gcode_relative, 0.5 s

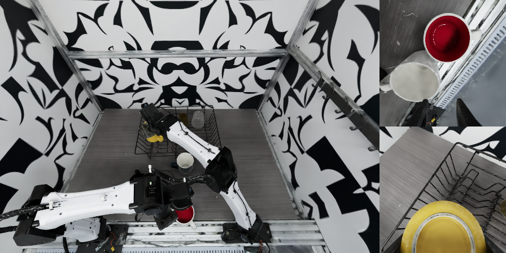R 428 127 196, 56 40 -73, 57 -82 -2, 81. L 46 25 164, -5 -5 -100, -86 -51 7, 34. Camera -52 -56 802, 62 -1 -78, -1 -100 1

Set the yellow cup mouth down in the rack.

T1 G91 G1 X0.0 Y-0.1 Z0.3 A0.0 B-0.1 C0.0 S57.8
T2 G91 G1 X0.0 Y-0.2 Z-0.1 A-0.2 B-0.1 C0.1 S33.9
